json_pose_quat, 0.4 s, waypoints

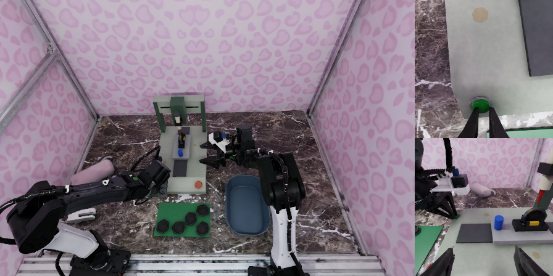R 395 -11 136, -9 99 -13, 100 9 -2, 68. L 273 155 58, 49 2 -87, 0 -100 -2, 14. Camera -123 -116 898, 62 10 -78, 12 -99 -3
{"right": {"position": [0.395, -0.011, 0.136], "rotation": [0.493, -0.511, -0.551, -0.439], "gripper": 0.068}, "left": {"position": [0.273, 0.155, 0.058], "rotation": [0.010, -0.968, 0.005, -0.252], "gripper": 0.014}}

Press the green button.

{"right": {"position": [0.396, -0.010, 0.136], "rotation": [0.492, -0.511, -0.551, -0.439]}, "left": {"position": [0.264, 0.158, 0.094], "rotation": [-0.003, -0.963, 0.001, -0.269], "gripper": 0.060}}
